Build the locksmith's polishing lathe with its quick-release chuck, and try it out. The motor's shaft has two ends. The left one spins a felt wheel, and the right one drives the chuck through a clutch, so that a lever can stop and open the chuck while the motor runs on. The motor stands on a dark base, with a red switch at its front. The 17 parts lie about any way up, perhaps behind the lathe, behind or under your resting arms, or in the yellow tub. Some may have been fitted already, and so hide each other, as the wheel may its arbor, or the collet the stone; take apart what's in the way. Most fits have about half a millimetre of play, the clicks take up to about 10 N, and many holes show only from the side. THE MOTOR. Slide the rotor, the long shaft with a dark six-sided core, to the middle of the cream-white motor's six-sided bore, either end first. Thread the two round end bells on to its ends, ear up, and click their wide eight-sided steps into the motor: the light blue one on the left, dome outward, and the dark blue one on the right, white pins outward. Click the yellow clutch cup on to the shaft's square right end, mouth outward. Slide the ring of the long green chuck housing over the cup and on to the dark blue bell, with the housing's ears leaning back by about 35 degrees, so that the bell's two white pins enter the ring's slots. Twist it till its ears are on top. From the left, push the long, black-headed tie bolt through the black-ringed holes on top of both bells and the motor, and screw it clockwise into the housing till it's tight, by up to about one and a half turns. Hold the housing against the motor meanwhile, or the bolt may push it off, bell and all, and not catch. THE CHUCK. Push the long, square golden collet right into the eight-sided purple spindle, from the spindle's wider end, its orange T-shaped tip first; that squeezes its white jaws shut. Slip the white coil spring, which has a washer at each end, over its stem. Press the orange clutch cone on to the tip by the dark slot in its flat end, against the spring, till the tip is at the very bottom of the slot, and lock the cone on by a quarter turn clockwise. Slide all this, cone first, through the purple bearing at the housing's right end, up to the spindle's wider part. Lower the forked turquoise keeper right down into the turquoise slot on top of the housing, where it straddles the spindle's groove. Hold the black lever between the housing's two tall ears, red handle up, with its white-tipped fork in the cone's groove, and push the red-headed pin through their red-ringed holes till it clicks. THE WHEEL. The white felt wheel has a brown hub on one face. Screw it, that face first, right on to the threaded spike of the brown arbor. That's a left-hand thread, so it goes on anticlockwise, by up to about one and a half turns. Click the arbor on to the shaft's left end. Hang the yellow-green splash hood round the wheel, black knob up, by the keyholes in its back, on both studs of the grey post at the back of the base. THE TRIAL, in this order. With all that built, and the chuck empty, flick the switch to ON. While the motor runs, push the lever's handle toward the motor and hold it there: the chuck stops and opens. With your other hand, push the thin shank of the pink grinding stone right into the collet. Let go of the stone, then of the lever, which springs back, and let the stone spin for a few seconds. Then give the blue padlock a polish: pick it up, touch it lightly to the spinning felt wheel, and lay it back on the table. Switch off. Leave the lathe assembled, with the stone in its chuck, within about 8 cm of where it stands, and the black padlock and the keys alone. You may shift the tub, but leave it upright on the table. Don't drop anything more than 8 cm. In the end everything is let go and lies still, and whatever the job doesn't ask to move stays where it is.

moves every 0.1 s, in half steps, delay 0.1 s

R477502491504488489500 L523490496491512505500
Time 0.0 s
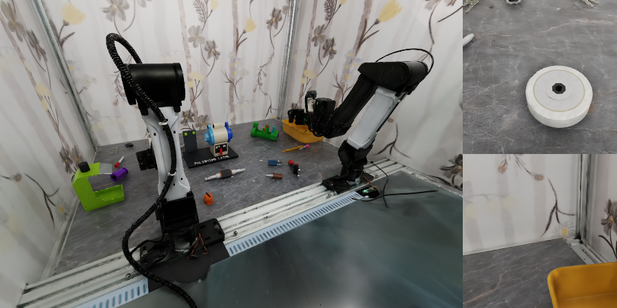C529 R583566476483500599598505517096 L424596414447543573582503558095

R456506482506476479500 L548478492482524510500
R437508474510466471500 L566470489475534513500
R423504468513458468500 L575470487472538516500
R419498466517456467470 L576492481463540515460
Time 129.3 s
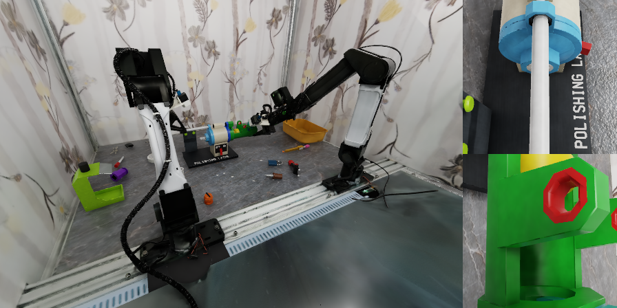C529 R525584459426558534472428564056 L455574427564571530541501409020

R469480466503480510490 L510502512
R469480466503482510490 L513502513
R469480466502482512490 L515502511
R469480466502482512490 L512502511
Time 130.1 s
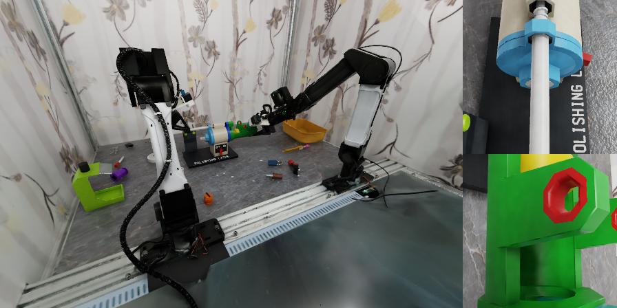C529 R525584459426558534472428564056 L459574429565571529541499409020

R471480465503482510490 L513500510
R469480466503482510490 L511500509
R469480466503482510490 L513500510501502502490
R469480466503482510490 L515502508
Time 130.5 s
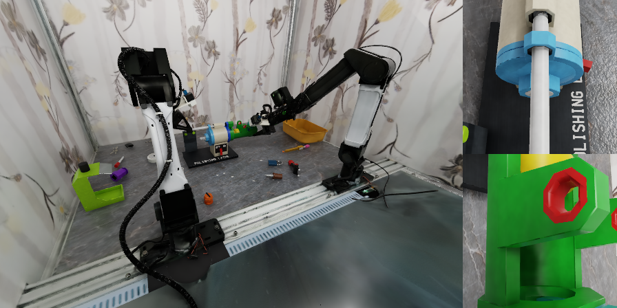C529 R525584459426558534472428564056 L461574429565571529541499409020

R469480466503482510490 L514500507
R469480466503482510490 L512502505
R469480466503482510490 L508500504
R469480466503482510490 L504500502
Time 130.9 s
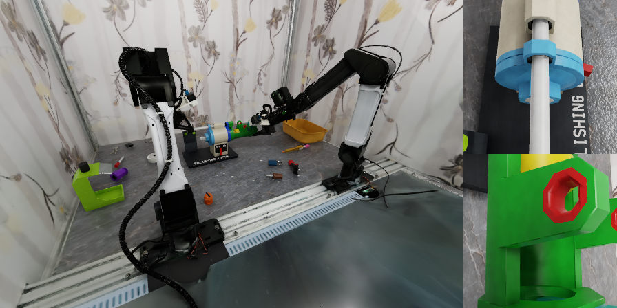C529 R525584459426558534472428564056 L462574430565570529541500409020

R469480466503482510490 L504500502
R469480466503482510490 L504500502
R469480466503482510490 L504500502
R469480466503482510490
R469480466503482510490
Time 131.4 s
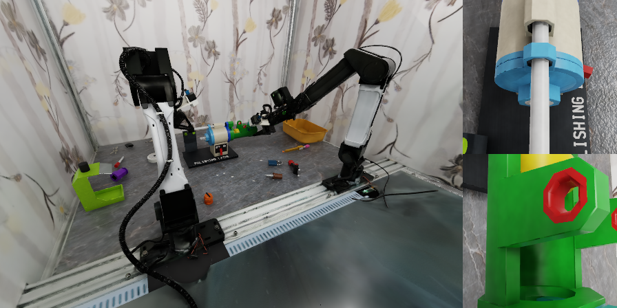C529 R525584459426558534472428564056 L463574430565570529540500409020

R469480466503482510490
R469480466503482510490
R469480466503482510490
R469480466503482510490 L505500503
R469480466503482510490 L512500508
R469480466503482510490 L516500510
R469480466503482510490 L513502510
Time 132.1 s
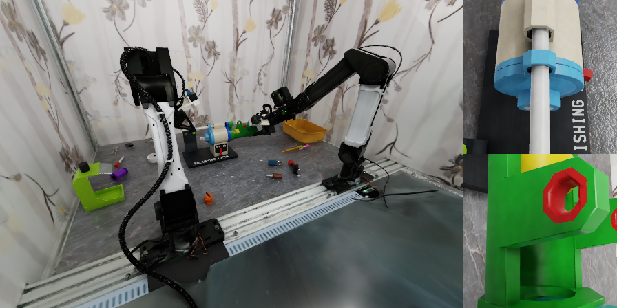C529 R525584459426558534472428564056 L464574431565570528540500408020

R469480466503482510490 L511502507
R469480466503482510490 L511502507
R469480466503482510490 L514500507
R469480466503482510490 L512502505
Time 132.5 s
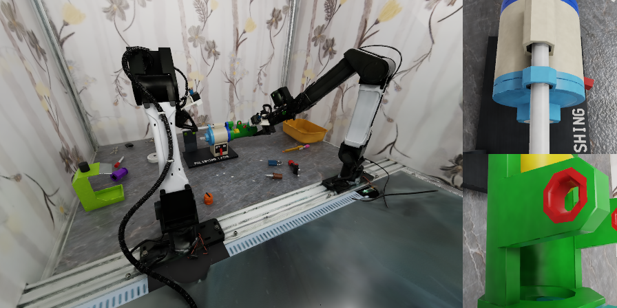C529 R525584459426558534472428564056 L466574432565570529540500409020

R469480466503482510490 L505502503
R471480465503482510490
R469480466503482510490
R469480466503482510490
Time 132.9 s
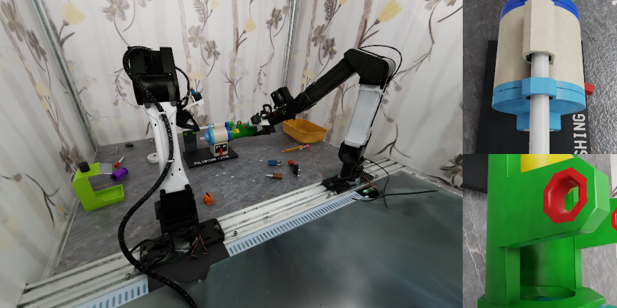C529 R525584459426558534472428564056 L467574432565570529541500409020

R469480466503482510490
R469480466503482510490
R469480466503482510490
R471480465503482510490
R469480466503482510490 L501502502
R469480466503482510490 L503500503
R469480466503482510490 L504500505
R471480465503482510490 L505500506
R471480465503482510490 L509500508
R469480466503482510490 L512500511
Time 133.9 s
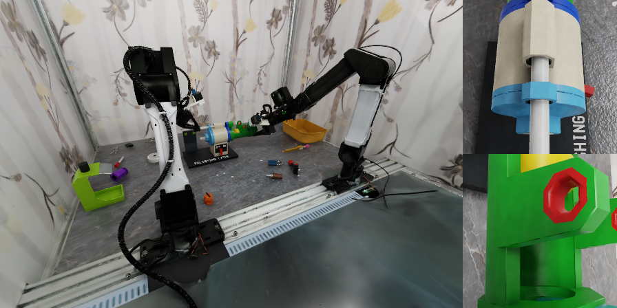C529 R525584459426558534472428564056 L468574433565571529541500409020

R469480466503482510490 L511500509
R469480466502482512490 L511500509
R469480466502482512490 L511500509
R469480466503482510490 L509500508
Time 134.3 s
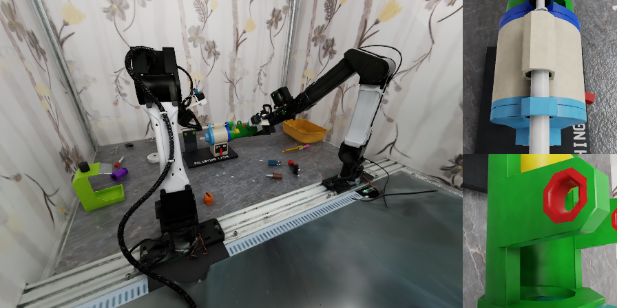C529 R525584459426558534472428564056 L470574434565571528540500409020

R469480466503482510490 L511500509
R469480466503482510490 L511500509
R469480466502482512490 L509500508
R469480466503482510490 L511500509
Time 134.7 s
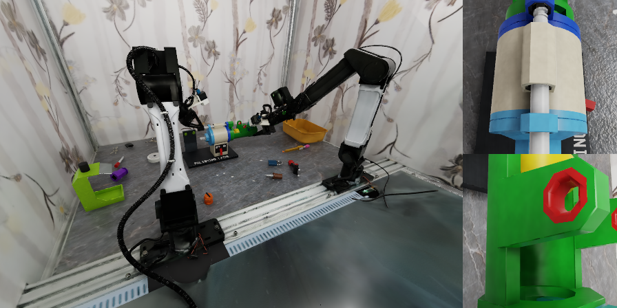C529 R525584459426558534472428564056 L472574434565571528541499409020

R469480466503482510490 L513500510
R469480466502482512490 L512502508
R469480466502482512490 L512502508
R469480466503482510490 L514502507
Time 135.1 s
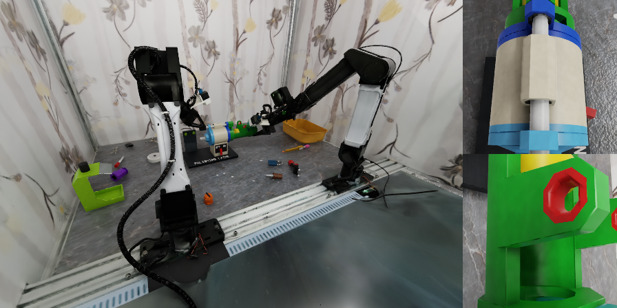C529 R525584459426558534472428564056 L474574435565571528541499409020

R469480466503482510490 L512502505
R469480466503482510490 L508502504
R469480466502482512490 L507502505
R469480466502482512490 L507502505
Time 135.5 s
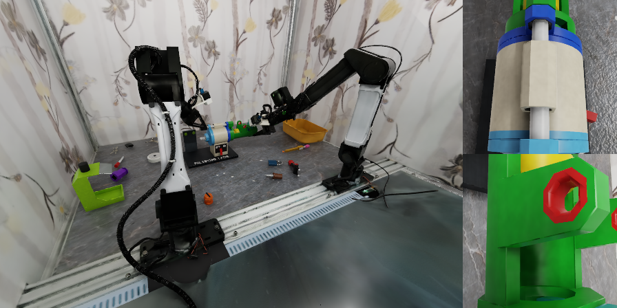C529 R525584459426558534472428564056 L475574436564571529541500409020

R469480466502482512490 L507502505
R469480466503482510490 L505502503
R469480466503482510490 L505502503
R469480466503482510490 L505502503
R469480466503482510490 L505502503
R469480466502482512490 L526490507506506492490
R469480466502482512490 L543482508508510488490
R469480466503482510490 L553476508510512484490
R469480466503480510490 L552476506524512491490
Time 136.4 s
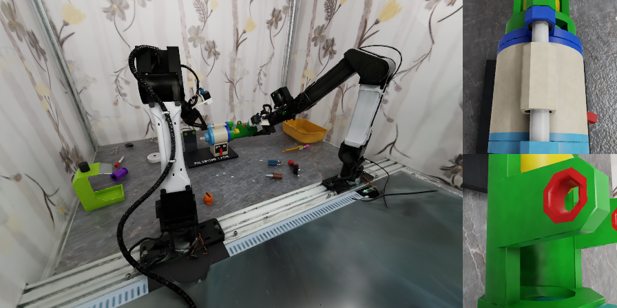C529 R525584459426558534473428564056 L476574436564571529541500409020

R469478466503480510490 L547476503537514495490
R469478466503480510490 L547476503548514502490
R469478466503480510490 L548476502549516503490
R469478466503480510490 L547476500549516503490
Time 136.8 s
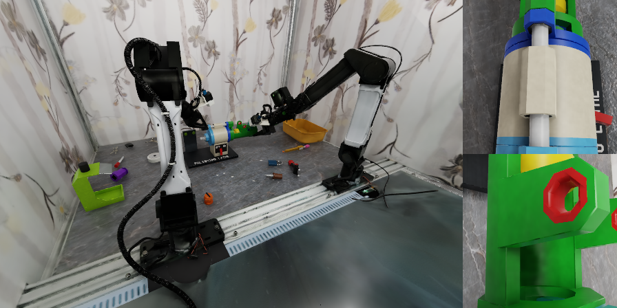C529 R525584459426558534473428564056 L476574436558570542540520411020

R469478466503480510490 L548478499549518503490
R469478466503480510490 L548478499551518505490
R469478466503480510490 L550478497551520505490
R469478466503480510490 L549478496551522505490
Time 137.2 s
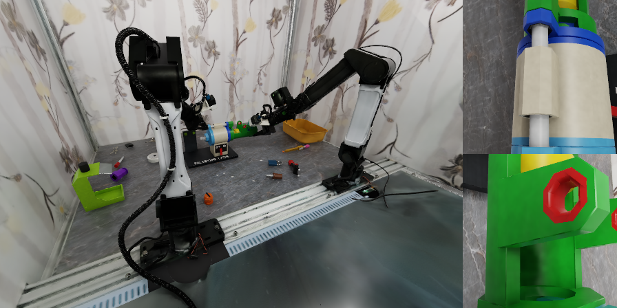C529 R525584459426558534473428564056 L475574437551564558537544418020

R469478466503480510490 L550480495549522506490
R469478466503480510490 L550480495550522507490
R469478466503480510490 L550482492550524507490
R469478466503480510490 L550482492549524509490
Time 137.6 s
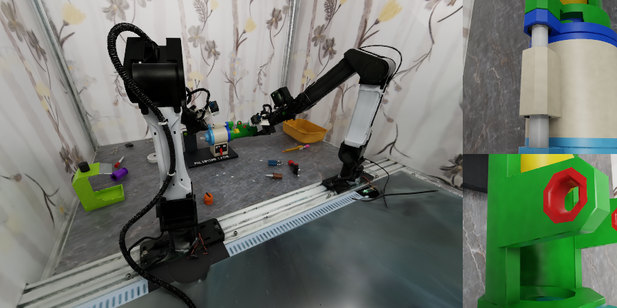C529 R525584459426558534473428564056 L475574437545556570532563429020

R469478466503480510490 L552484490550526510490
R469478466503480510490 L552486490550526510490
R469478466503480510490 L554486489550526513490
R469478466503480510490 L552488488550526513490
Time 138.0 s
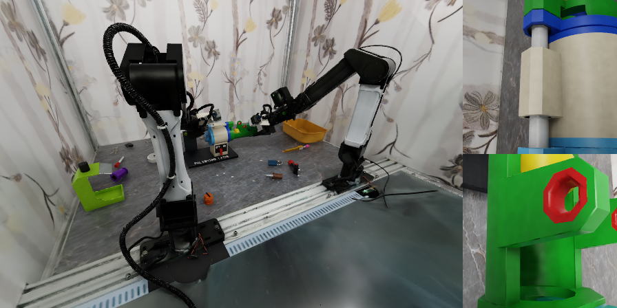C529 R525584459426558534473428564056 L475574437540541582523582448020

R469478466503480510490 L552490488550528516490
R469478466503480510490 L552492488550528516490
R469480466503480510490 L552494488551530517490
R469478466503480510490 L552494488552530519490
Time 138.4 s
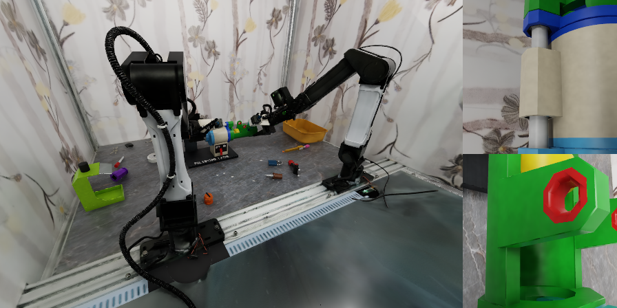C529 R525584459426558534473428564056 L475573438536528589515592465020

R469478466503480510490 L552496488552530519490
R469478466503480510490 L554498486552530522490
R469480466503480510490 L554500486553528523490
R469478466503480510490 L554498486538528518490
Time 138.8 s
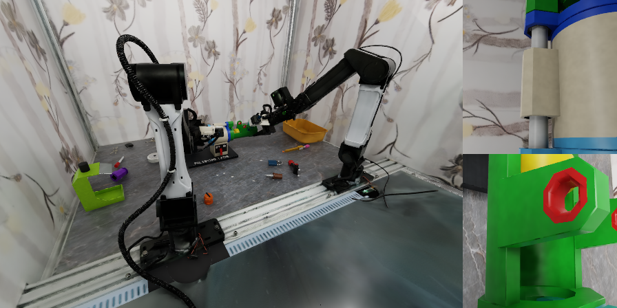C529 R525584459426558534473428564056 L475573438535509593504599489020

R469480466503480510490 L554498486524528514490
R469478466503480510490 L554498486513528510490
R469480466503480510490 L554498486509528508490
R469480466503480510490 L554500486508528506490
